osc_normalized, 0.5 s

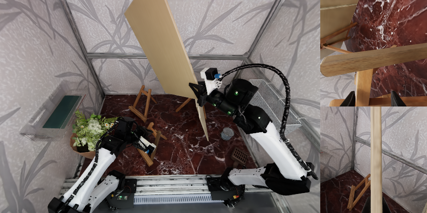R 280 -59 521, 76 64 -5, 64 -75 18, 8. L 208 131 217, 42 -68 -60, -46 41 -79, 41. Camera -144 94 876, 65 -3 -76, -2 -100 2

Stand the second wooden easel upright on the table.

[-0.133, 0.039, 0.058, 0.153, 0.212, 0.098, 1.00, -0.173, 0.071, 0.265, -0.132, 0.106, -0.100, 0.12]
